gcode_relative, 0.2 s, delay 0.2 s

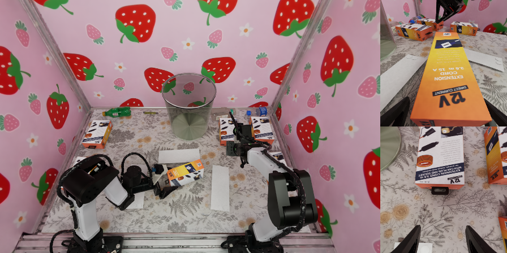R 393 -279 99, 58 -2 -81, -4 -100 -1, 61. L 259 24 58, 34 -90 -27, -93 -36 3, 94. Camera -116 -57 885, 63 0 -77, -1 -100 0

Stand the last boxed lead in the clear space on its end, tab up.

T1 G91 G1 X0.0 Y0.0 Z0.0 A0.0 B0.0 C0.0 S61.8
T2 G91 G1 X0.2 Y-0.5 Z-0.4 A0.0 B0.2 C0.0 S52.6
